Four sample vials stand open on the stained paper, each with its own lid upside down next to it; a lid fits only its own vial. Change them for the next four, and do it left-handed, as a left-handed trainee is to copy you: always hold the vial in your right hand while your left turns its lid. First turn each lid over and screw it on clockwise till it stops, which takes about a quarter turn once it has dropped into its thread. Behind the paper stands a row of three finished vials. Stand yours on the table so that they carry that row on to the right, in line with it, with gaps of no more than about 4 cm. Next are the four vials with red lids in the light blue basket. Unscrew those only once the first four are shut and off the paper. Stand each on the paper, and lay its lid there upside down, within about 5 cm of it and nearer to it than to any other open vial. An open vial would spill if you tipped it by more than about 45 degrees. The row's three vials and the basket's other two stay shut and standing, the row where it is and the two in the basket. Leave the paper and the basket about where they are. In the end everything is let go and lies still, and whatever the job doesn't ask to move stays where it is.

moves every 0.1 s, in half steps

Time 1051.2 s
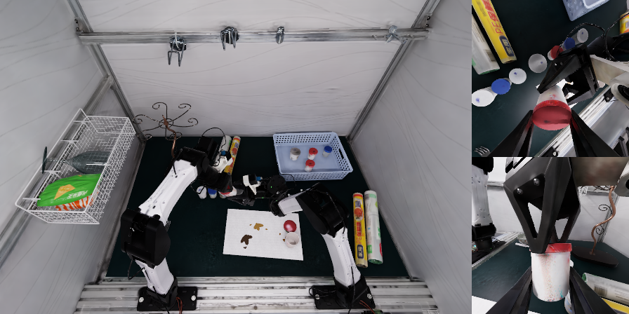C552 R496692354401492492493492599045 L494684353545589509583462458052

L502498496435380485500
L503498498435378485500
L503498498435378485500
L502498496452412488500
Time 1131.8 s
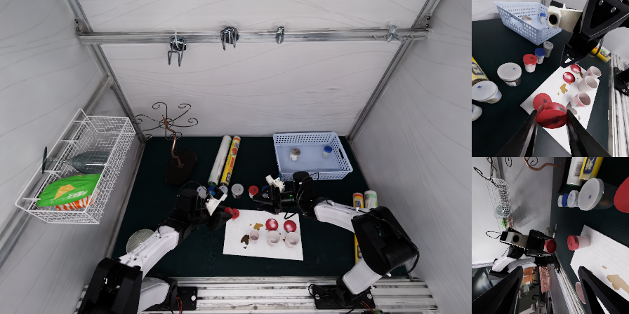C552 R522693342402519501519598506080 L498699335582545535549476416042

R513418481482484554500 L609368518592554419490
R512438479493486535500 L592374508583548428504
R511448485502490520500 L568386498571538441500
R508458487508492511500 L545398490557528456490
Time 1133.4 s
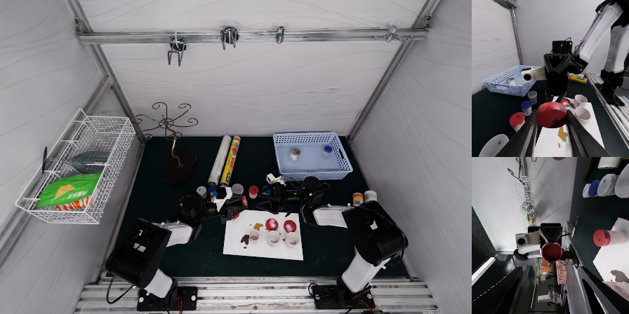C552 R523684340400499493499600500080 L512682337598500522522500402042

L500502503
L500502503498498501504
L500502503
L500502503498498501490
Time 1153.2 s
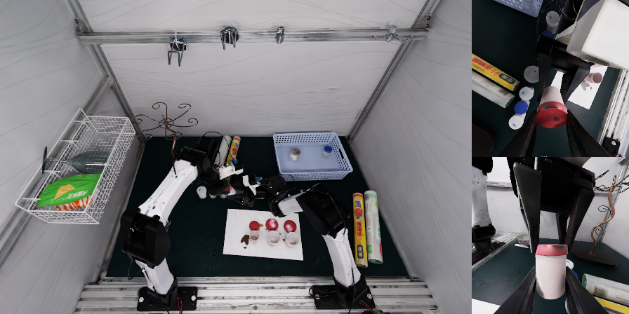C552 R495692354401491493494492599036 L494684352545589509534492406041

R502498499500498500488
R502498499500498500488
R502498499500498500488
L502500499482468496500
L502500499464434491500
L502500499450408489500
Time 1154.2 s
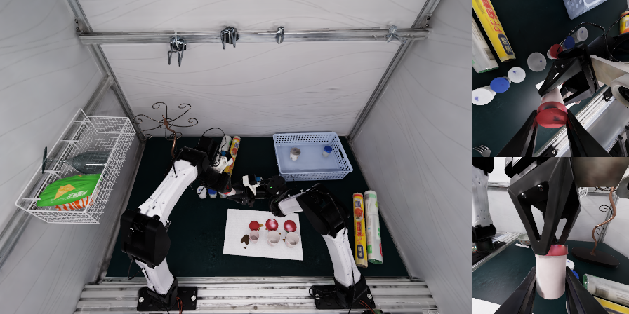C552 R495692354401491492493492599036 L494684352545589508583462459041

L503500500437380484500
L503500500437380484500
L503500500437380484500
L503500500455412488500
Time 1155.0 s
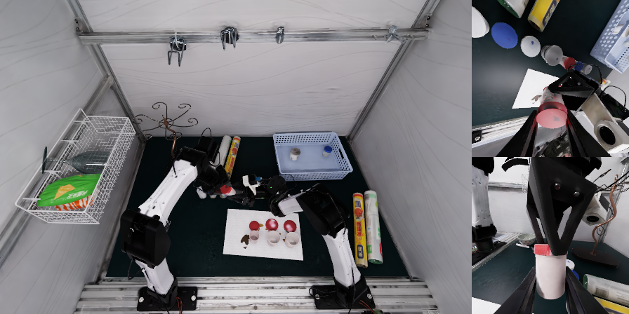C552 R495692353401491492493492599036 L494684352545589508581456539041

L492478499
L489474498
L489476498
L493484497
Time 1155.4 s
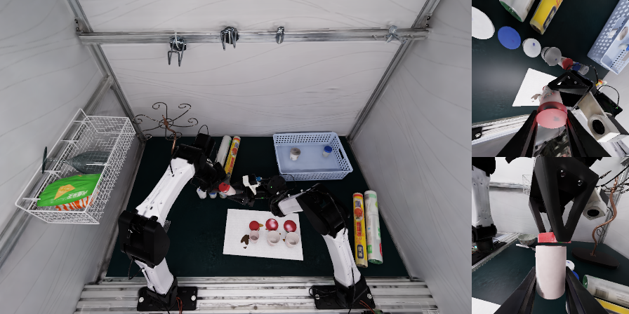C552 R495691353401491492492492599036 L492681353545589510580455541041

L498492494
L501496492
L501498494
L502496496
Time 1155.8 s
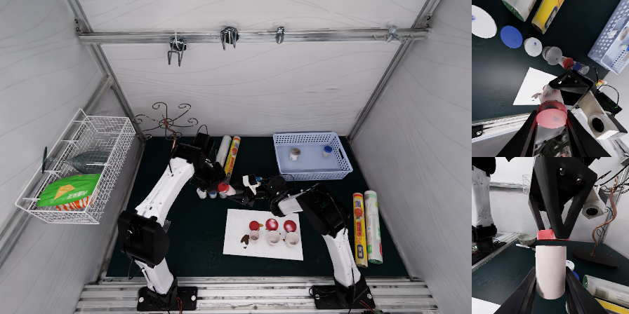C552 R495691353401491492492492599036 L492680352545589509580456541041

L502496496
L502496496
hold
hold
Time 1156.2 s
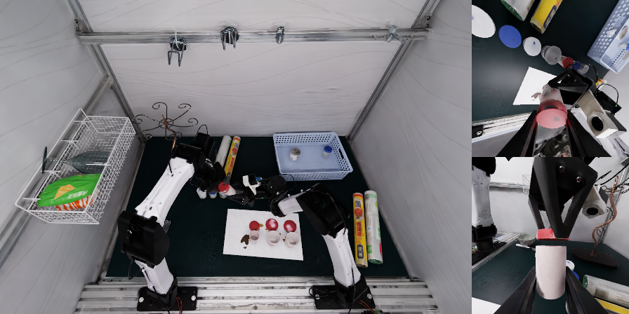C552 R495691353401491492492492599036 L492680352545589509580455541041

hold
L494486499
L489474498
L478466494501504502500
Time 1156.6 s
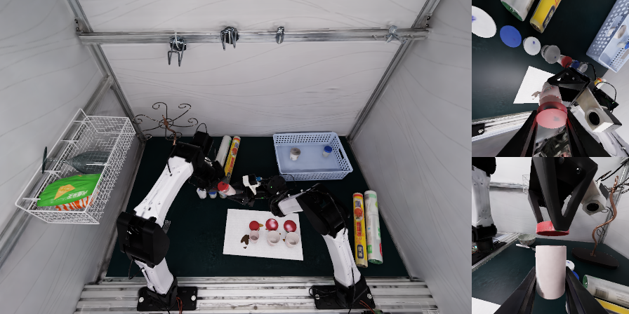C552 R495691353401491492492492599036 L491677352546588509580455540041

L469468488501506504500
L453502472502524516500
L441534459503542525500
L425578443507566537500
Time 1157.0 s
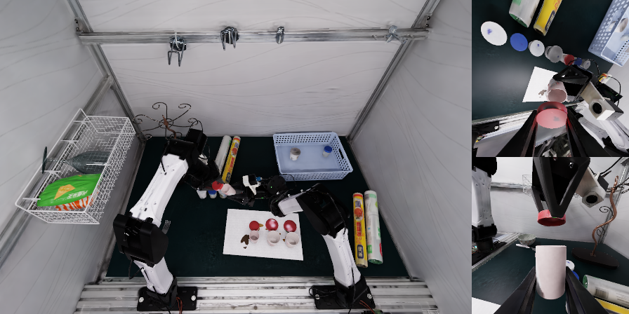C552 R495691353401491492492492599036 L486677350542590506586458529041

L411610434512582548500
L403622430517594554500
L401620438524602554500
L406614454528600549500
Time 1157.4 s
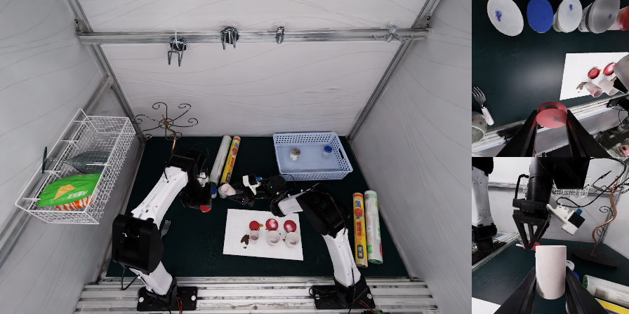C552 R495691353401491492492492599035 L473697337521598492597478488041

L413612464528594546500
L433602486526572536500
L452596502524552527500
L472582515520530518500
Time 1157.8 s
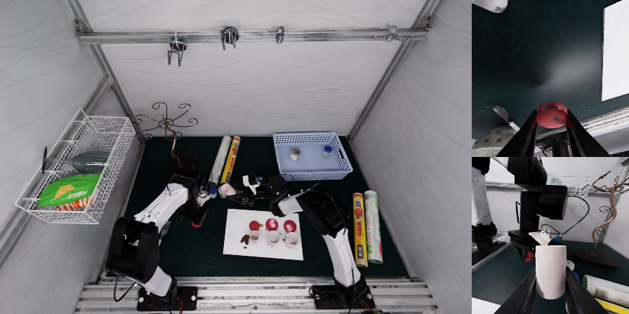C552 R495691353401491492493492599035 L464714331504600494589493454041

L484576519517518510500
L491562519513508508500
L494556512509504506500
L494542505505502506500
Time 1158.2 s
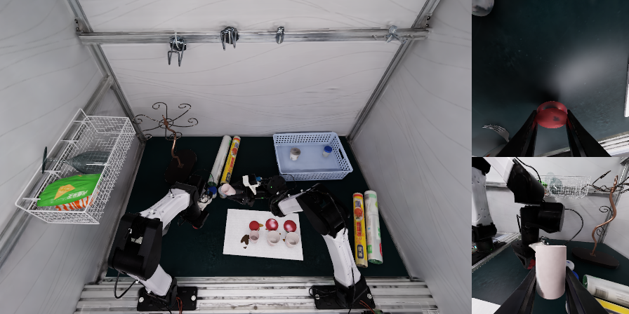C552 R495691354401491492493492599035 L463723333503600499586497450041

L491532501505502506500
L492522499502500506500
L491518494500500507500
L490516490497500507500
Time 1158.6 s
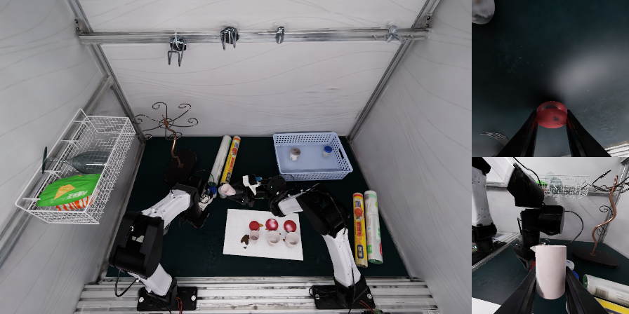C552 R495691353401491492493492599035 L464724334503600501586498449041

L489514488497500507500
L489514488497500507500
L491514487497500507500
L492512489497500507500
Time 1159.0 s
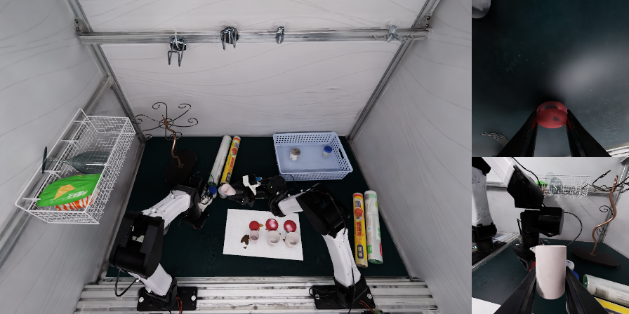C552 R495691353401491492493492599035 L463725333502600501586499449041

L494508492
L498504497
hold
hold
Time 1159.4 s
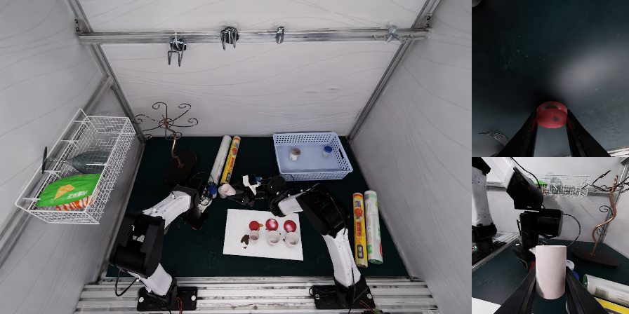C552 R495691353401491492493492599035 L462726333500600500586500449041

hold
L502502499
L502506499
L502504499499500498529
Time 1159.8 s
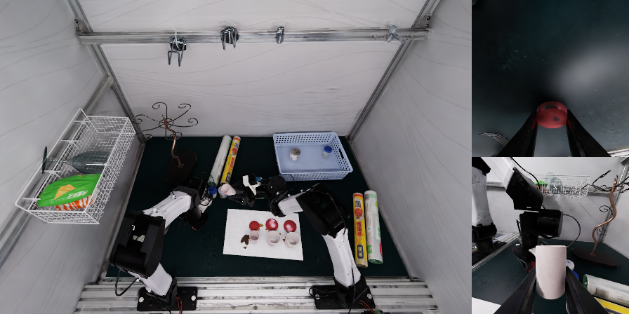C552 R495691353401491492493492599035 L462726333500600500586500449046

L500504500500500500529
L500500500502498499518
hold
hold
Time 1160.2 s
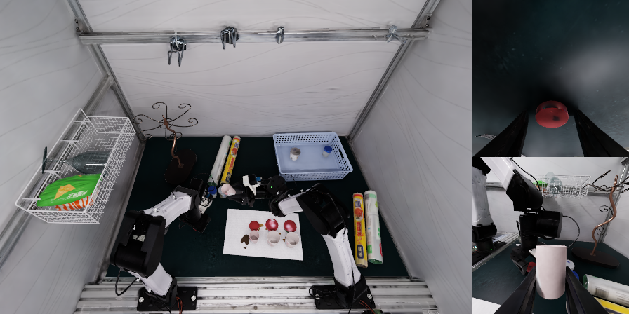C552 R495691353401491492493492599035 L462727332500600500586500449069

L501496502
L501470502502498496500
L501442502503498493500
L503388500512498472500
L506340508522496452500
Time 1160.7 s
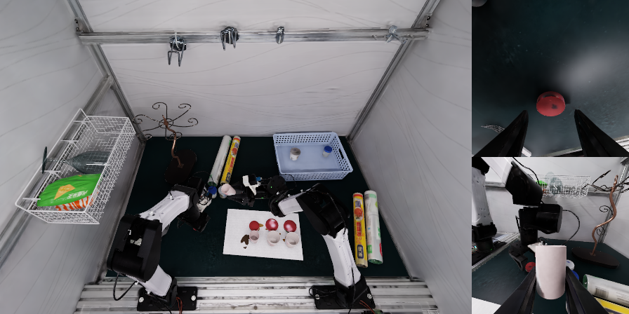C552 R495691353401491492493492599035 L462720332504600502587497450069

L509312506529496437507
L517310500527498431507
L535334497521504433508
L552354500517508438500
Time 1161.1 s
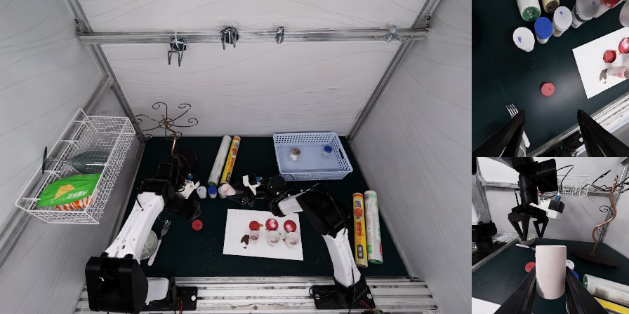C552 R495691353401491492493492599035 L461693335531593519586481453079

L572378515514508448500
L584392528513506456500
L601414548510504466500
L616436562504502475500
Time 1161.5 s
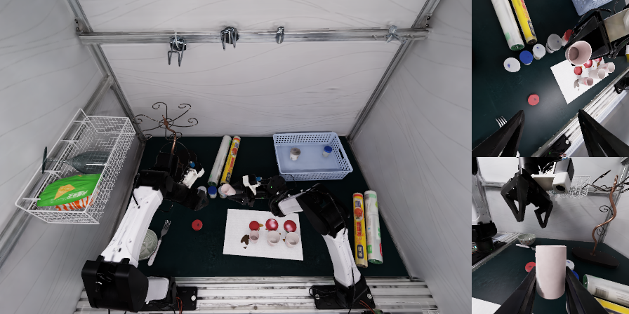C552 R495692353401491492493492599035 L473680340547586522580469449080

L615460568502500482500
L606468572505496487500
L578480560507492490500
L556490551509492491500
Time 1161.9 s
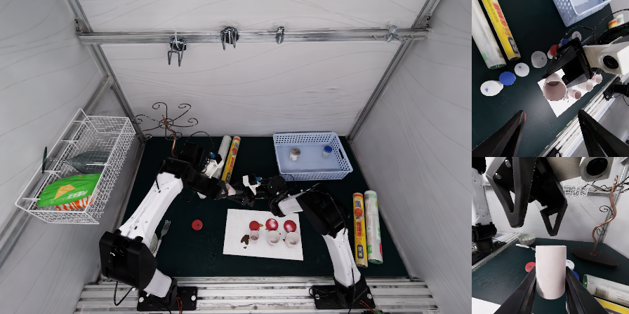C552 R495692353401491492493492599035 L489680347551584518578464449080

L537504538510492493500
L531510532510494493500
L528518525509496496500
L524524520506498495500
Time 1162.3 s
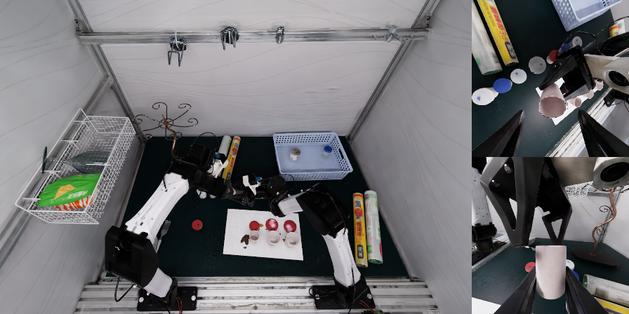C552 R495692353401491492493492599035 L493683350551584521579464450080

L520518520506498495500
L516510518506498495500
L513500518509498496500
L511494515508500497500
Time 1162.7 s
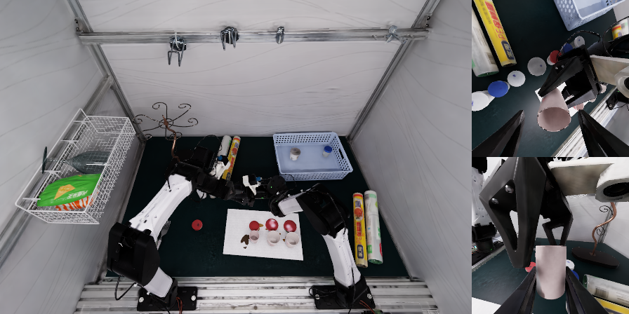C552 R495692353401491492493492599035 L495687351551583521579464451080

L507492513508500497500
L505492511506500495500
L505490511506500495500
L504492509505500496500
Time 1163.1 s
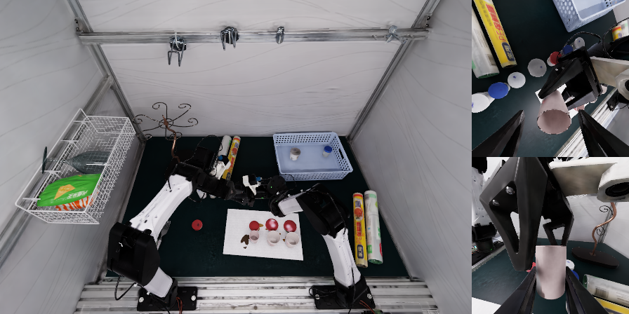C552 R495692353401491492493492599035 L495687351551583522579465450080

L503492508
L504492505
L502494503
L501494502
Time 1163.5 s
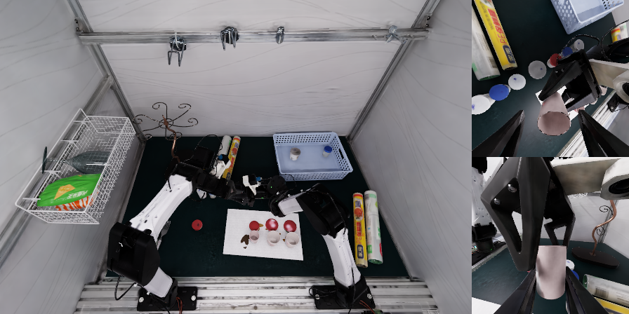C552 R495692353401491492493492599035 L495686352551582523579465450080

L501494502
L503496500
L501496502
L501496502
L501496502
L501496502
L501496502
L501496502
L501496502
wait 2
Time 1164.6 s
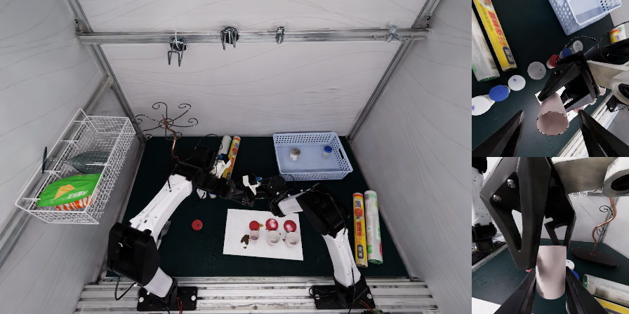C552 R495692353401491492493492599035 L495686352552582524579464450080

hold
hold
L499502498500500500460
L499502498500500500460
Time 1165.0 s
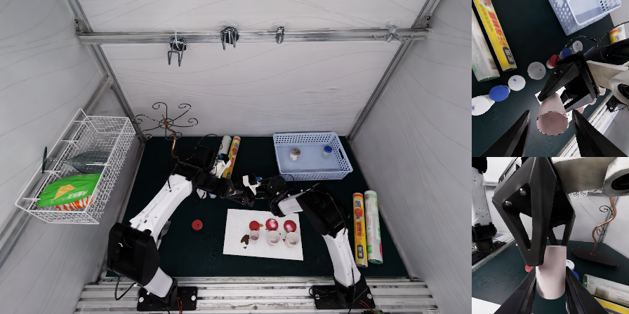C552 R495692353401491492493492599035 L495686352552582524579464450051

L499502498500500500470
L500502497500500500490
L499502498500500500493
L499502498500500500493
L499502498500500500493
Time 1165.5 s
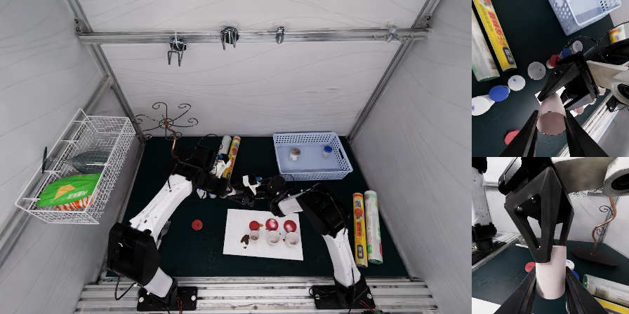C552 R495692353401491492493492599035 L495686352552582524579464450038

R500500500500500500540
R500500500500500500540
R500500500500500500532
R500500500500500500506
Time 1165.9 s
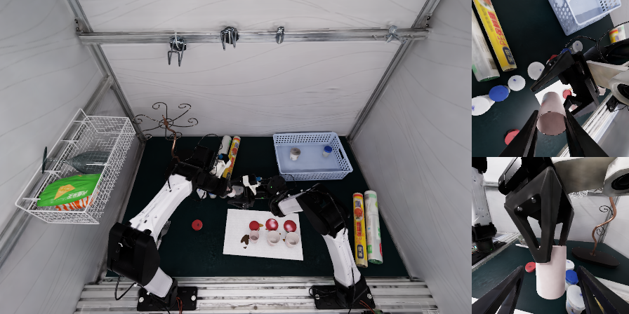C552 R495692353401491492493492599077 L496686352552582524579464450038

hold
hold
hold
hold
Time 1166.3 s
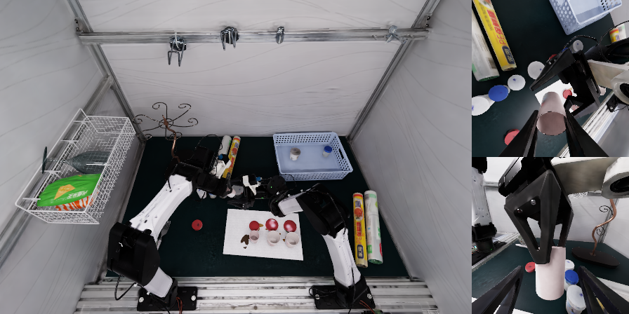C552 R495692353401491492493492599078 L495686352552582523579464450038

R518502502 L492496499
R536504502 L482496498
R567506504500502500500 L481500484499502506490
R591498506500504500500 L478502469499504513490
R615484509500508497500 L497516428499512530504
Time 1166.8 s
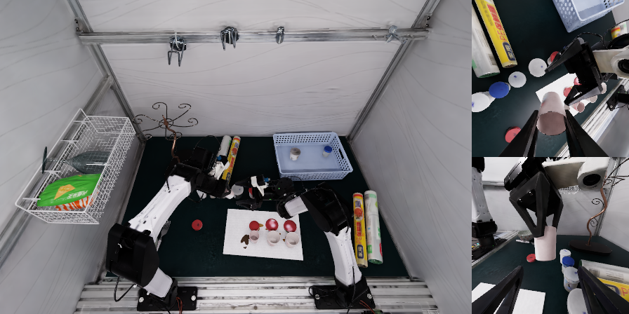C552 R506696355400494497497497600078 L494687350551583522579465450038

R626466508505512496500 L514528396498516546500
R636454508505514494500 L533542368496520560490
R640458510504516492500 L532550363495516568490
R642472509501516487500 L511562389497508564504
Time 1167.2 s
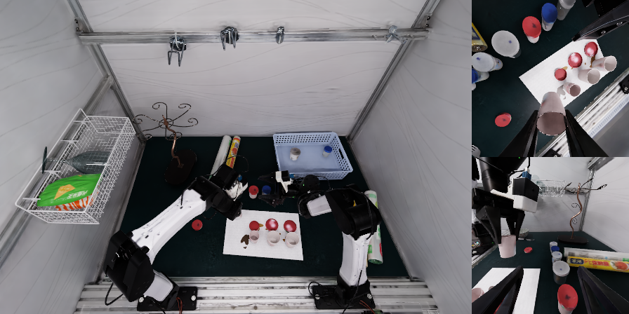C552 R530690359401496510510496599078 L505692329534593513575482437038

R640484510497518485500 L496570412499502557500
R639490508494516485500 L479584454500494544490
R638492507492516486500 L476592480502492533490
R632496506488516487500 L480592500504492522504
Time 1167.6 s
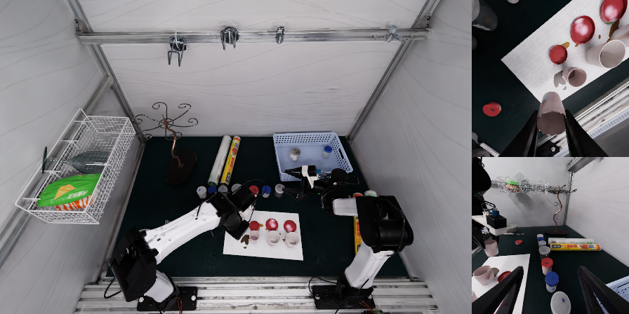C552 R555686364404503527526495596078 L504704318516598510576494435038

R627500502486514488500 L490582510506494515500
R594502497489508491500 L498562514509496509490
R566500492491502494500 L502550516509496506490
R527504483492494499500 L499534513508498504504
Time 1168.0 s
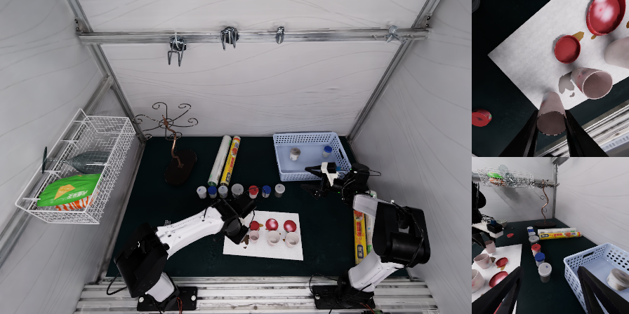C552 R572686367408511537537497593078 L504714318514598511577496437038

R504500482494490502500 L498526511506498505500
R496492484498490504500 L496516508505500506490
R495488486501492504500 L493512507503500508490
R496484491502492503500 L491512504503500510504
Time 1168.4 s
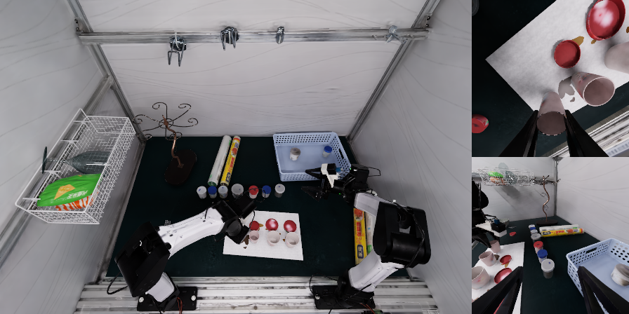C552 R572688365407512535535500594078 L505715319515598512577496437038

R496482491502492503500 L490512503503500510500
R495482494504494502500 L488512501503500510490
R496486495504496502500 L487510502503500510490
R498492497 L488510501501500509504
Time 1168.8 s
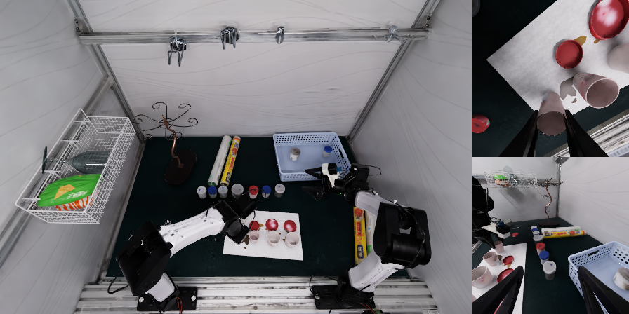C552 R572686364406511533533500594078 L504716320514598513578498437038

R499496498 L490508500500500507500
L493504497499500506490
L495502496
L499500498498500501504
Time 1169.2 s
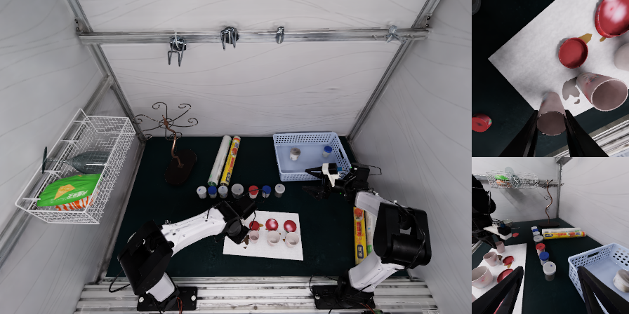C552 R572685364406510532532498595078 L504717320511598514578500437038

hold
L500498500500500500490
hold
R502504499 L501500502500500500504
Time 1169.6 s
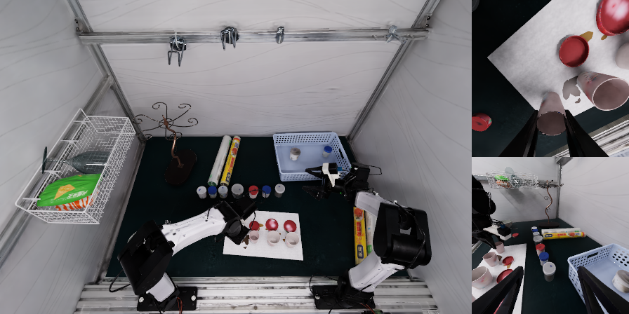C552 R572685365406510532532498595078 L503717320511599513578500437038

R502504499 L501504502
R500504500 L501504502502500499534
R499504498 L501502502500500497534
R499504498 L501502502500500497521
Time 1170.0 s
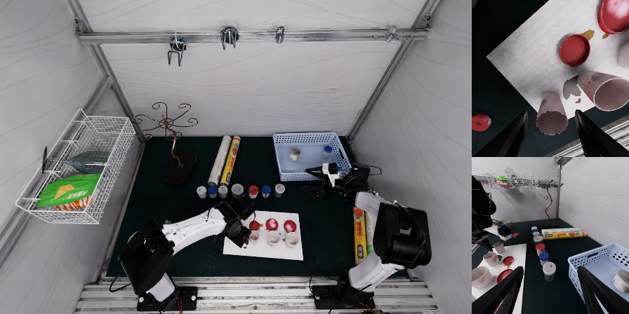C552 R572685364406510532532498595078 L503717319510599513578500437071

hold
hold
hold
L503486500
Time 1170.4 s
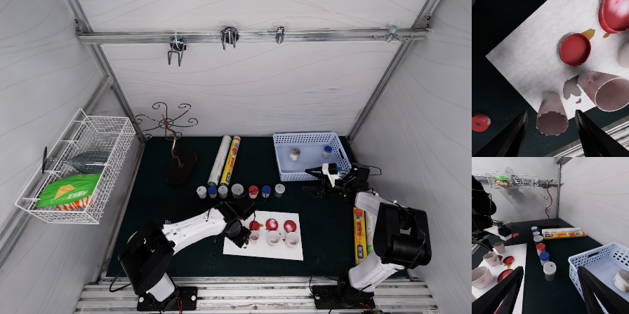C552 R572685364406510532532499595078 L503717319510599513578500437071

L503470500
L503446500
L504420502
L491410509502494496500
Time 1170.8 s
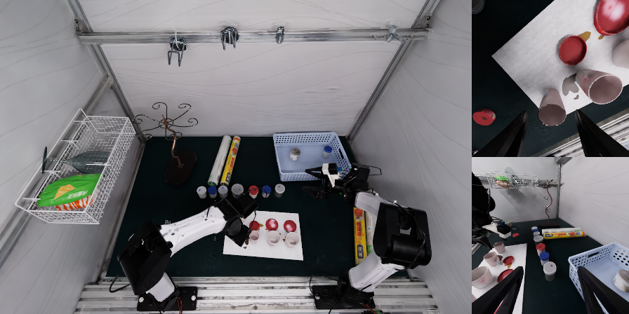C552 R572685364406510532532499595078 L503713320510599513578500437071

L474412511499490498500
L427446518492480503500
L388476529487468507500
L360496534483462507500
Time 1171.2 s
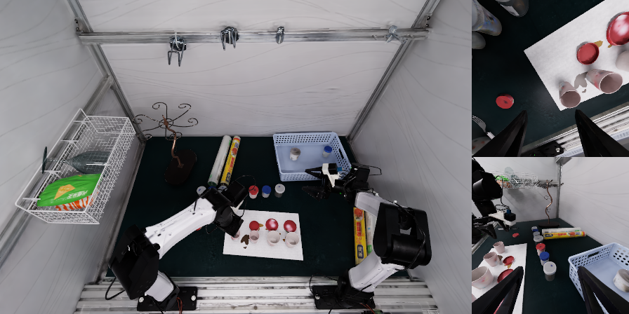C552 R572685364406510532532499595078 L492706325507599512586501448071

L353508529480464507500
L360512524480468507500
L369512523482470506500
L403508516485480503500
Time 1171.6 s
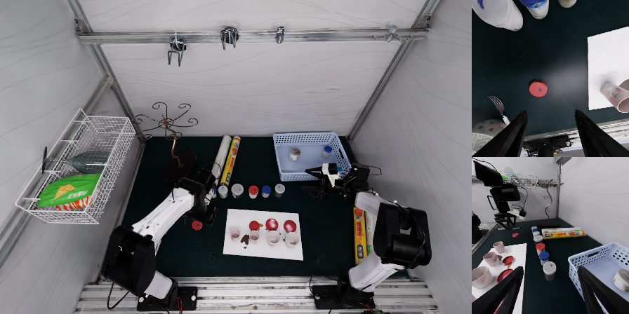C552 R572685364406510533533499595078 L468708332500600506595502470071

L431510507487488502500
L469508498490498500500
L489502495493502497500
L498498494495502496500
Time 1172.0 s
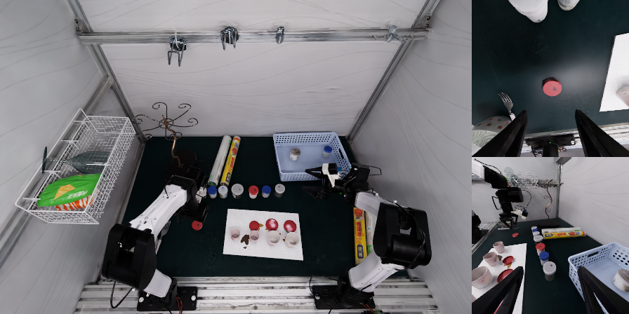C552 R572685364406510533533499595078 L462709333499600503596502474071

L501498494
L501498494
L501498494
L499498496
